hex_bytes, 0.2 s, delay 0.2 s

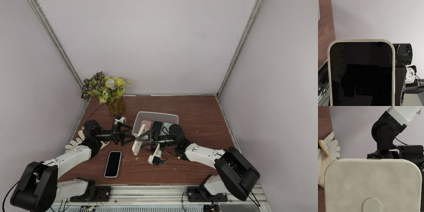R -103 639 315, -100 7 -7, -7 -100 5, 76. L -154 627 361, 100 1 5, 1 -100 1, 93. Camera 871, -1 75 66, 100 2 0

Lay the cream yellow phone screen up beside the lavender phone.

8018078028067F97FB5EE8007FB800800800800014
